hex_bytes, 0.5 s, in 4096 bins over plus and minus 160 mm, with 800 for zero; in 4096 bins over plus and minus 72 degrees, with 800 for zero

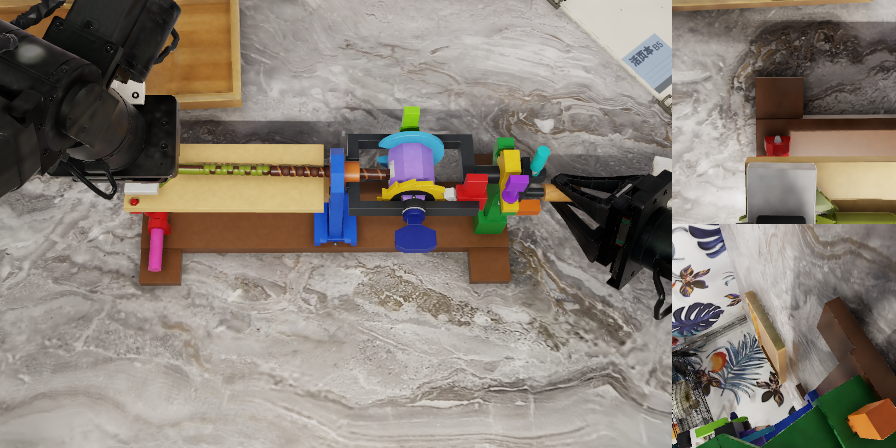R 236 753 329, -71 35 61, 1 87 -49, 16. L -157 697 337, 4 96 28, 100 -4 -1, 21. Camera 834, 2 93 36, 100 -3 0

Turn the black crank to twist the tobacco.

8037EE7FD8088047EAD958078037E87FD8017FFFFF
